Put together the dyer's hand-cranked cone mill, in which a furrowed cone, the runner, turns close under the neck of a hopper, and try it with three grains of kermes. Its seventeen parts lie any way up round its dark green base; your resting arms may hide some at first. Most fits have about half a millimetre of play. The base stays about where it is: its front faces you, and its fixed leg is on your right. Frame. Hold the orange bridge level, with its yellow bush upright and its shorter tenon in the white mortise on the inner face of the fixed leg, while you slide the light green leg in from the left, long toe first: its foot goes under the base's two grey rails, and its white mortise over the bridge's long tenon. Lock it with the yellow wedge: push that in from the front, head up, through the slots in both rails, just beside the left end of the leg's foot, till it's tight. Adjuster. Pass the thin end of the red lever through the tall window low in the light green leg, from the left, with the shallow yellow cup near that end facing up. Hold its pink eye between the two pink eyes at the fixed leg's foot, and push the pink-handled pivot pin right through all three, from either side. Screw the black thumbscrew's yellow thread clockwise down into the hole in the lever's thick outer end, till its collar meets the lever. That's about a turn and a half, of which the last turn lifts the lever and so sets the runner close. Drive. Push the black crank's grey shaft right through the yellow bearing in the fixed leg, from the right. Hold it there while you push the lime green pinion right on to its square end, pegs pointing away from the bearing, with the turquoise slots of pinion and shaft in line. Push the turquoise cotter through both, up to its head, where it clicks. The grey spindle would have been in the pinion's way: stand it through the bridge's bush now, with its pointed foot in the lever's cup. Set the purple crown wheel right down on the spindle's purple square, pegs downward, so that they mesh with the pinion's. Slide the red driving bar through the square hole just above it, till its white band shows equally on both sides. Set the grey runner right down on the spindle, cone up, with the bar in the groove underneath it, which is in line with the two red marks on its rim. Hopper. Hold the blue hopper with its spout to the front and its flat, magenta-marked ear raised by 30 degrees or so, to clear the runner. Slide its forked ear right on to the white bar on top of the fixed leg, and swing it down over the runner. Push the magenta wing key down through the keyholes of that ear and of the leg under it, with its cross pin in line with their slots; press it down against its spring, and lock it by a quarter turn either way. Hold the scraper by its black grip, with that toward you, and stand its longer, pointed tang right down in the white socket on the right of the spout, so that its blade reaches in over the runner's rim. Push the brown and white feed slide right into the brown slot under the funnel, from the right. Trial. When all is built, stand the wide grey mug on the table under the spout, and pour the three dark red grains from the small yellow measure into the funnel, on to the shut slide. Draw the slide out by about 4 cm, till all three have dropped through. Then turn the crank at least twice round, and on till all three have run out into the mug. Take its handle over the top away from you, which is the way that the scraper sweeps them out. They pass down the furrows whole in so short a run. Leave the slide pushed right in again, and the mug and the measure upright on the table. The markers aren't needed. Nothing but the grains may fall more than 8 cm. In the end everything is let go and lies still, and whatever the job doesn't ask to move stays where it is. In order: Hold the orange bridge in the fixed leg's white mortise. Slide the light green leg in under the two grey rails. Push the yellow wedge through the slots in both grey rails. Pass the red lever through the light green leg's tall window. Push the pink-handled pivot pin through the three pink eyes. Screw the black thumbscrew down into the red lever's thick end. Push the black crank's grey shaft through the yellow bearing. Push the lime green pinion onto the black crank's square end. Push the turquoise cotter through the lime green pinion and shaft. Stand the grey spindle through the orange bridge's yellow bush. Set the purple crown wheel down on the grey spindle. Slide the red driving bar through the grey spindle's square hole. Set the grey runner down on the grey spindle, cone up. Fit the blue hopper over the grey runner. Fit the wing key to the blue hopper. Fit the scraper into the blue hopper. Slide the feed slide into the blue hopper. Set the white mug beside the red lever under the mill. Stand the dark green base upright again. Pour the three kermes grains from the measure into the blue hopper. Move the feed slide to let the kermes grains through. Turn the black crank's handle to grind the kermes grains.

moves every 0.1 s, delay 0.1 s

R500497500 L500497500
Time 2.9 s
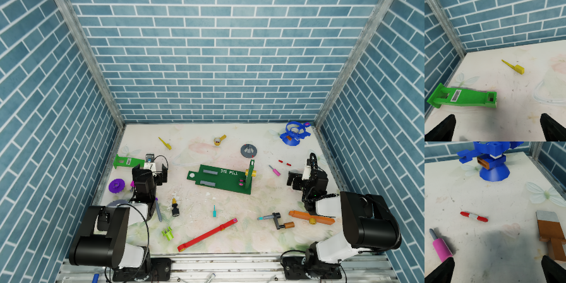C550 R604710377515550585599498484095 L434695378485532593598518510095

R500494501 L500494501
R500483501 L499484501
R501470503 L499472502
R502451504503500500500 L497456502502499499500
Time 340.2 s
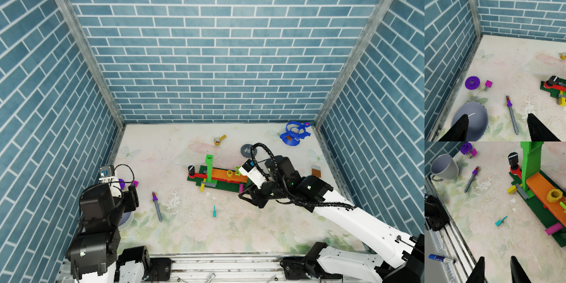C550 R524675334436573525563530572028 L428654330484553583598499519066

R468547514479546477500
R466556516484544474500
R468562513491540473500
R471563511497536473500
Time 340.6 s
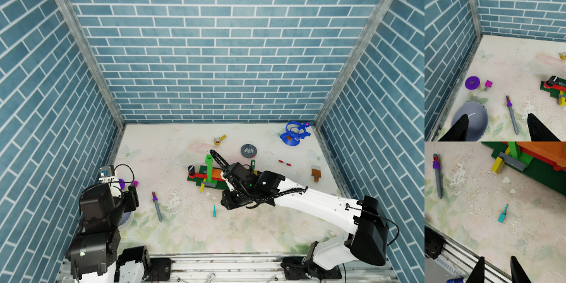C550 R510691333465591521590527535028 L428654330484553583598499519066

R482553514502529476500
R490543519505523480500
R502526522507517485500
R508513523507511489500
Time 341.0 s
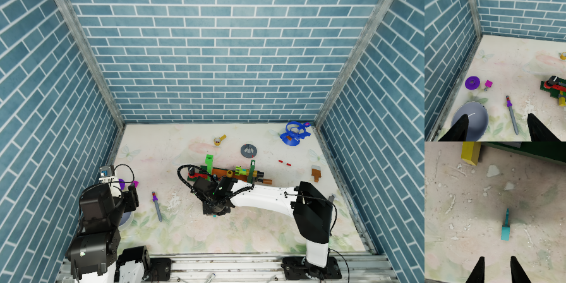C550 R501710334491597521599507509028 L428654330484553583598499519066

R510504518506506491500
R509501514505503493500
R509501511505502493500
R509502510504502493500
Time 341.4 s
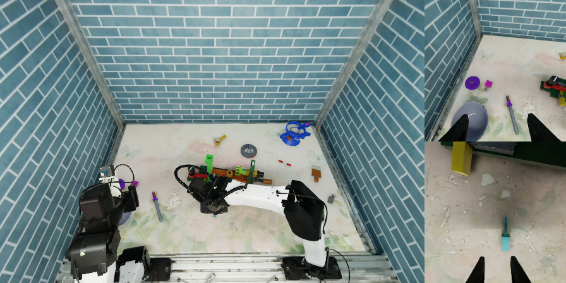C550 R501712337495597523600504504028 L428654330484553583598499519066

R509502509504501493500
R509502509504501493500
R508502508504501494500
R507501506503500496500
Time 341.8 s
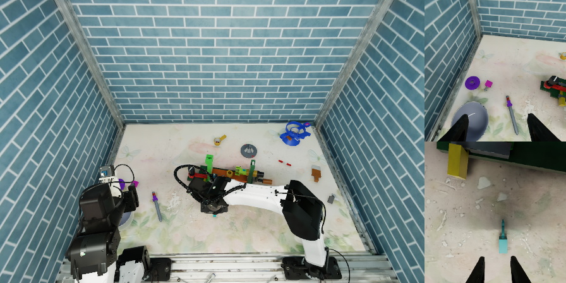C550 R502712337498597525600502503028 L428654330484553583598499519066

R504500504
R501499502
hold
hold
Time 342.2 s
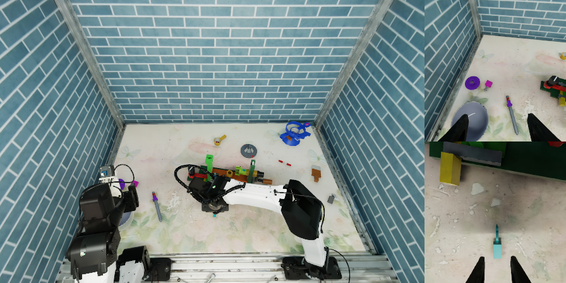C550 R504712339502596527600498502028 L428654330484553583598499519066

hold
hold
R499503500498500500500
R499505502
R499514505495500500500
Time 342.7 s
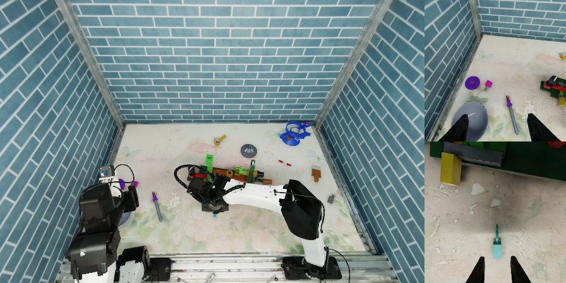C550 R503712339502596527600498502028 L428654330484553583598499519066

R500521506493500500500
R499526506493500501500
R497527505493500502500
R494523502495499504500
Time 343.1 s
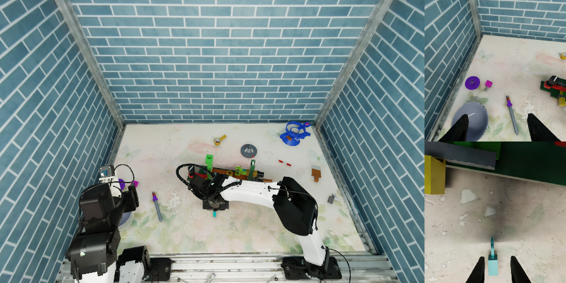C550 R505718342505597523600495501028 L428654330484553583598499519066

R494520500496499504500
R495515498497499503500
R497513496497499502500
R500512495497499501500
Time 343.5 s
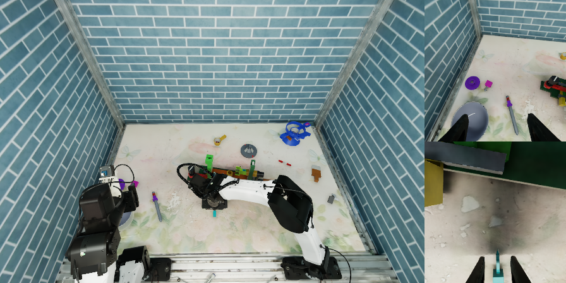C550 R503722344502597522600497501028 L428654330484553583598499519066

R501510494497500501500
R501508494497500501500
R502508494497500501500
R502508494496500500500
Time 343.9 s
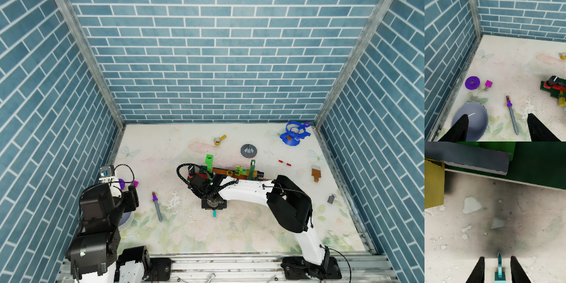C550 R503723344502597522600498502028 L428654330484553583598499519066

R502507494497500500500
R501504497
R501502498
hold
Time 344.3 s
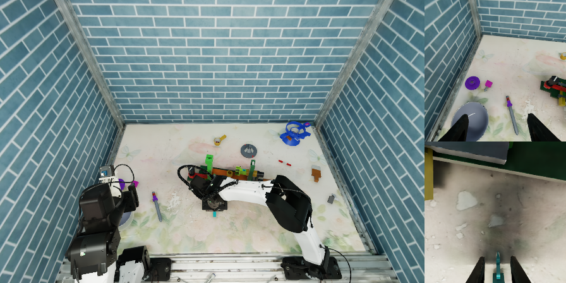C550 R504724343502598520600498502028 L428654330484553583598499519066

hold
hold
R500500501500500500472
R500500501500500500472
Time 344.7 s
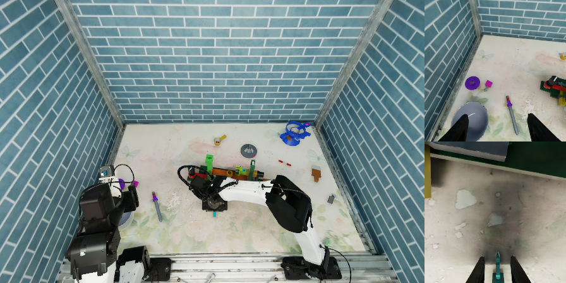C550 R504724343502598519600498502028 L428654330484553583598499519066

R500500500500500500489
hold
hold
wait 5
R501493499 L503496505500503501482
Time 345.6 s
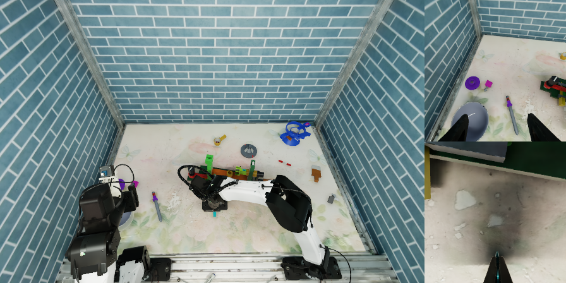C550 R504724343502598519600498502003 L428654330484553583598499519066

R502487498 L505492510500506503482
R503475495 L514485523500513507490
R504463493 L522481534500520512500
R510450490499502503497 L536476546502528517500
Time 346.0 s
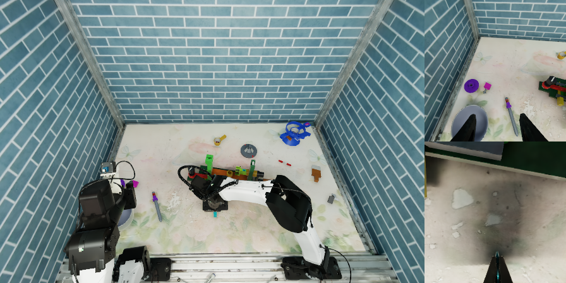C550 R505724342504598518600496502003 L431651333489553584599502512049

R513437490499504506498 L542473552504531520500
R513434495494509513497 L552471552507533522500
R513441498488513516497 L557470550510532522500
R508449511482517521497 L564472544512532521500
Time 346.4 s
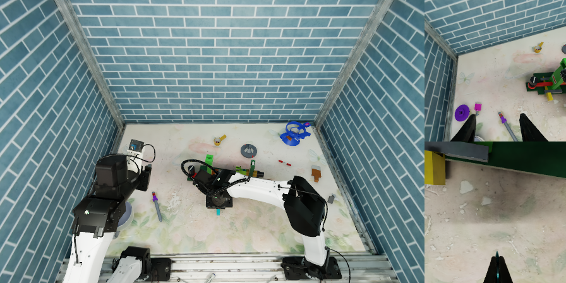C550 R508710340498599515600502498003 L446645348509553584596518478049

R500452519478519525498 L566474539513530520500
R493448523479518529498 L569477533514529518500
R491444524480516531498 L572481529514528517500
R493442522482513532498 L575484522514527516500
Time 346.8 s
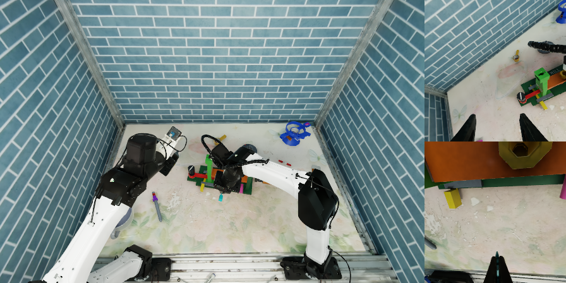C550 R511701348481598502596519478003 L465641359526551582581535453049

R495439522484512533498 L577483517515526515500
R499439521486511534498 L578486511516525513500
R502437520488510535498 L577490506515524512500
R508434518489509536498 L576493500515523511500
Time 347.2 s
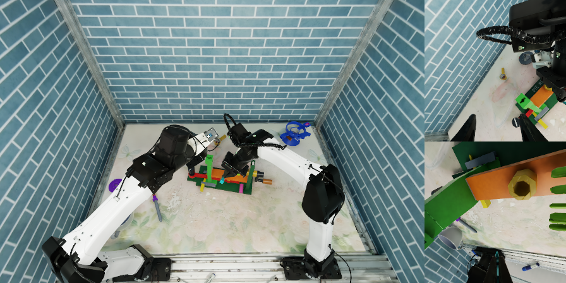C550 R513688360451587492580541455003 L494640364544549576554553435049

R511427519492508538498 L576493496515522510500
R517418519496508541498 L568494491515520508500
R525416518497508542498 L561495489514518507500
R528417513500505542498 L541495491511513504500
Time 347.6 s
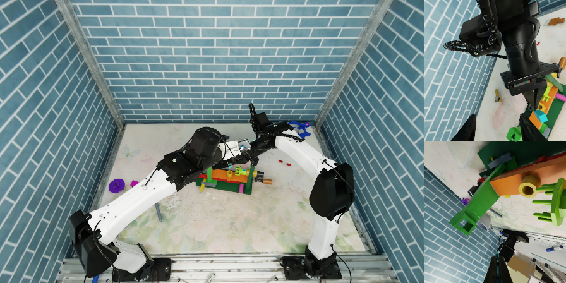C550 R520675368426567492557556439003 L518641362557546568530565431049

R529422507500503540498 L526494493508509502500
R521437500501500533498 L512493497506505500500
R513449496502498526498 L507493499504503499500
R503460491504496518498 L505494500503502499500
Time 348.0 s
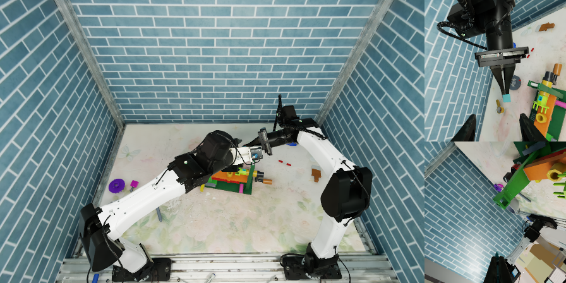C550 R531660375409541500531568433003 L525641360561544566521571432049

R499467490505496513498 L505495500
R497472489505496509498 L505496500
R497474489505496508498 L504496500
R498475490505497507498 L504497499
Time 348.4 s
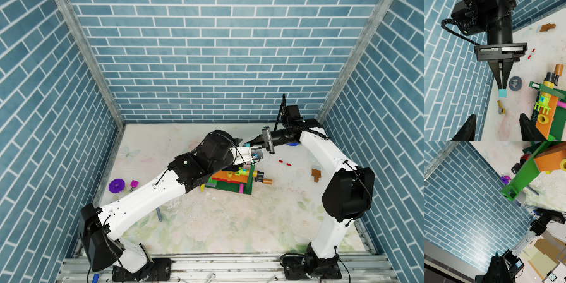C550 R531657375406534499526570433003 L525641360561544566521571433049

R498476490505497506498 L503498499
R498479491504498505498 L502499499
R498486494503498503498
R499495498
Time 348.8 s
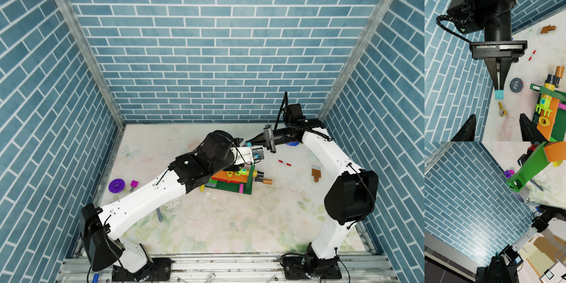C550 R531652373404529498524573436003 L526640360562542566521572434049

hold
R500503502
R500503502
R500503502
R500503502
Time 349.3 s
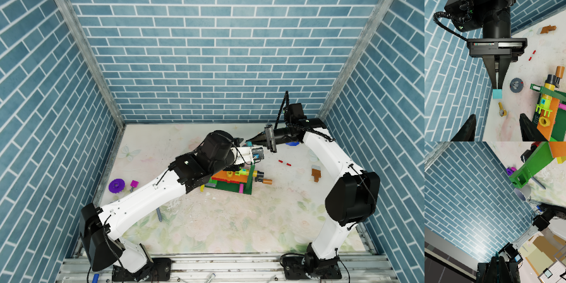C550 R531650372404528498523574437003 L526640360562542566521572434049

R500503502
R500502502
R500503502
R500503502
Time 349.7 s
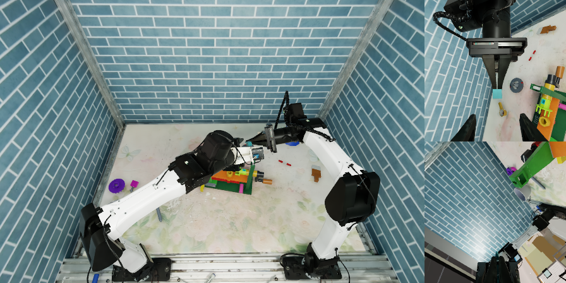C550 R531650372404528497523574437003 L526640360562542566521572434049

R500503502
R500502501
hold
hold
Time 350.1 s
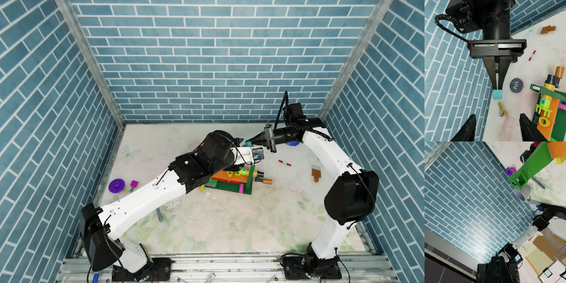C550 R530651373404528497523574437003 L526640360562542566521572434049

hold
L501501502
L502502503501499500500
L505505508
L508508512502498501500
L510509516503498501500
L510508518503498501500
L508504517503498500500
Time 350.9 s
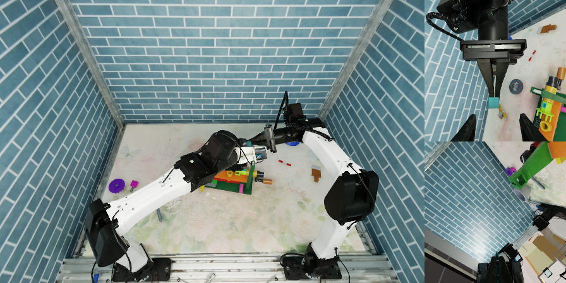C550 R530651373404528497523574437003 L530643362562543566520572434049

L507501515503498499500
L504499511503498499500
L502498509502498499500
L499498507
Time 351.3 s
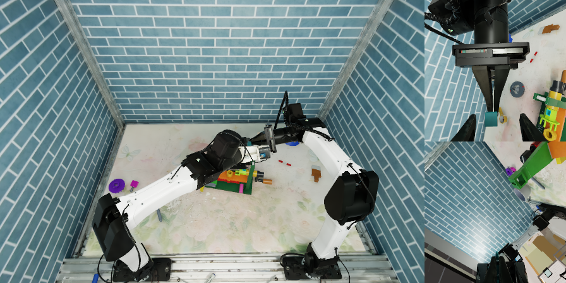C550 R530651373404528497523574437003 L533645365562542566520573435049

L498498506
L497499505
L497499505
L497499505
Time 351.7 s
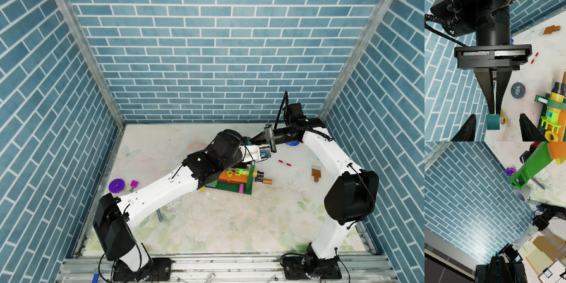C550 R530651373404528497524574437003 L533645365563541566520573435049

L497500505
L497500504
L498501503
hold
hold
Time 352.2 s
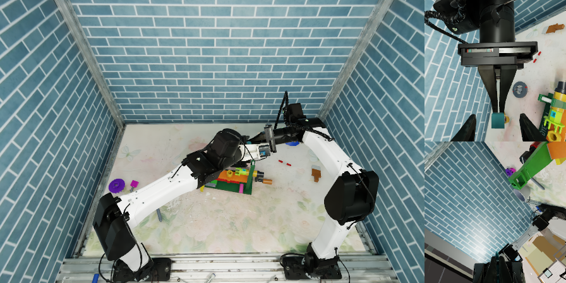C550 R531651373404528497524574437003 L533644366562541567521574436049

hold
L500501500500500500460
L500501500500500500460
L500501500500500500469
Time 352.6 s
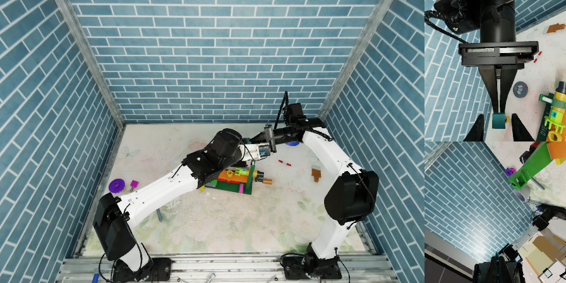C550 R531651373404528497524574437003 L533644367561541568522574436022

L500501499500500500488
L500501500500500500489
L500501499500500500489
R500500500500500500529
R500500500500500500529
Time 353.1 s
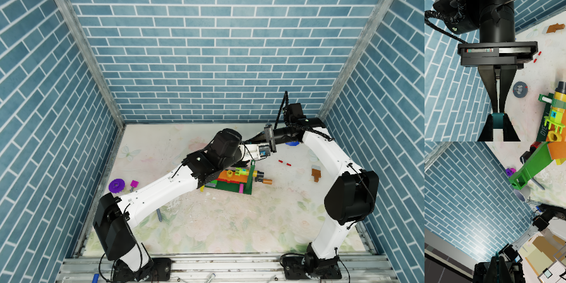C550 R530651373404528497524574437007 L533644367562541568522574436012

R500500500500500501521
L500502499
L500503499
L500503499
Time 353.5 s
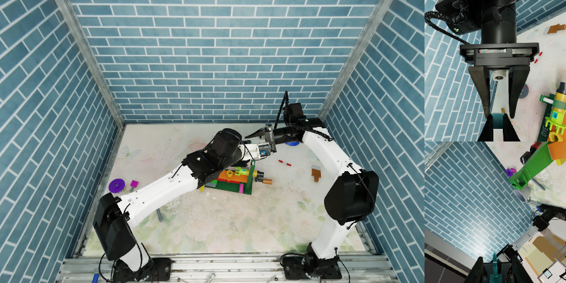C550 R530651373404528498523574437031 L533644367562540568522574437012

L500503499
L500503499
R500499499 L500503499
R504497499
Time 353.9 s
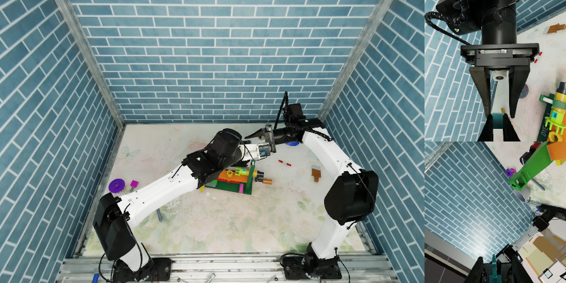C550 R530652373404528498523574437031 L533644367562540568522574436012

R508496499
R513494499
R517492500
R516491500
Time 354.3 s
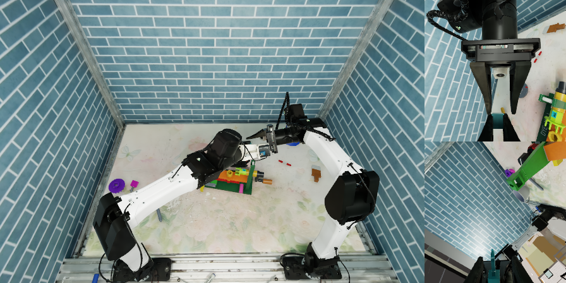C550 R532652373404529498524573436031 L533645367561540568522574436012

R513496500499499501500
R510502500496498501500
R507504501496498501500
R508502502496499502500
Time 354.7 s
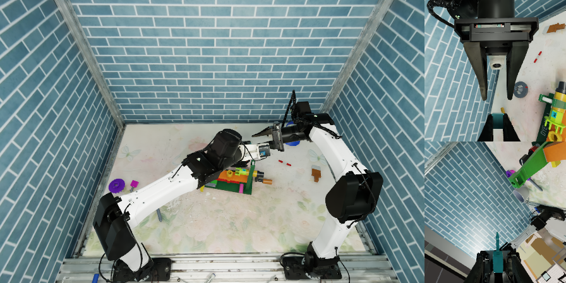C550 R537648373405530499524575438031 L533645367561540568522574436012

R508501501497499502500
R509499502497499502500
R506499503498499502500
R504501502497499502500
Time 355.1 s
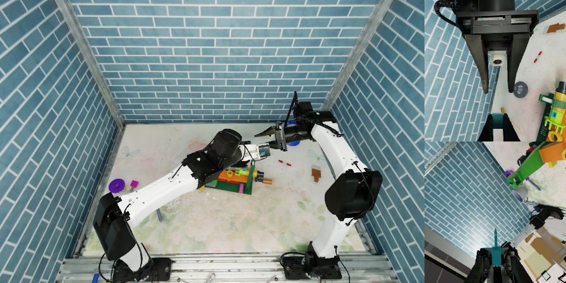C550 R539648372405530499524575438031 L533645367561540568522574436012

R501502501497499503500
R501502502497499503500
R501502503497499503500
R501502503497499502500
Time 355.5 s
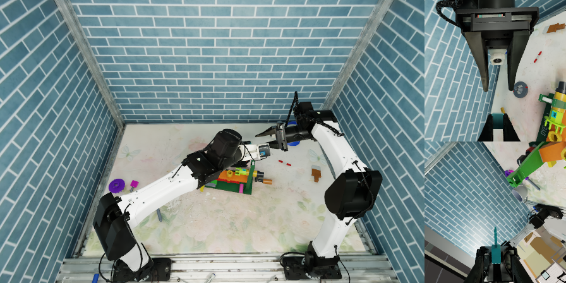C550 R540648372405530499524575438031 L533645367561540568522574436012

R501502503497499502500
hold
hold
hold
